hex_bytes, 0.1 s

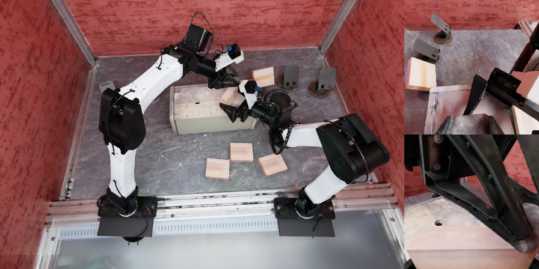R 91 665 491, -81 8 59, 59 -1 81, 86. L 104 605 520, 87 49 0, 0 -1 -100, 35. Camera 845, -1 89 46, 100 1 0

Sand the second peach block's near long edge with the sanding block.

800800800800800800859800800800800800800FFF
